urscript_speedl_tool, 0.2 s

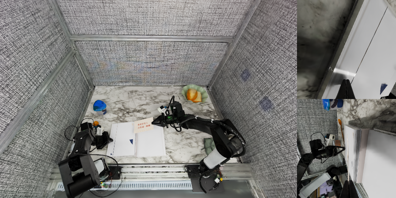R 45 736 408, -92 39 -2, 39 92 1, 1. L -240 824 322, 48 82 32, 70 -58 41, 0. Camera 868, 1 77 64, 100 -2 0

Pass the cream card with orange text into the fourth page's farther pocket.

speedl(in_tool([0.000, 0.022, 0.012, 0.00, 0.00, 0.00]), a=5) # right
rq_move(255) # right
speedl(in_tool([-0.004, -0.007, 0.002, 0.02, -0.02, 0.00]), a=5) # left
rq_move(255) # left
